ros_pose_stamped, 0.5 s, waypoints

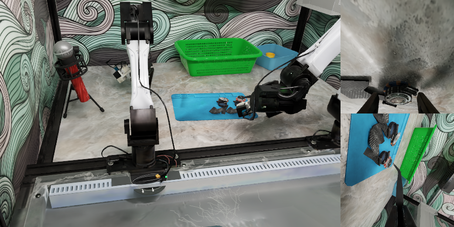R 170 -103 95, 94 -1 -35, 34 30 89, 8. L 427 247 22, -9 -19 -98, 92 -39 -1, 52. Camera -662 364 557, 84 -17 -51, -18 -98 2
right_pose: {position: {x: 0.1700, y: -0.1028, z: 0.0949}, orientation: {x: 0.491, y: 0.660, z: 0.334, w: 0.460}}
right_gripper: {position: 0.0085}
left_pose: {position: {x: 0.4273, y: 0.2473, z: 0.0221}, orientation: {x: 0.828, y: 0.551, z: -0.089, w: 0.054}}
left_gripper: {position: 0.0516}

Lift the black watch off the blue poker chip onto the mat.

right_pose: {position: {x: 0.1701, y: -0.1030, z: 0.0951}, orientation: {x: 0.491, y: 0.660, z: 0.334, w: 0.460}}
right_gripper: {position: 0.0000}
left_pose: {position: {x: 0.4267, y: 0.2474, z: 0.0225}, orientation: {x: 0.828, y: 0.551, z: -0.091, w: 0.052}}
left_gripper: {position: 0.0367}
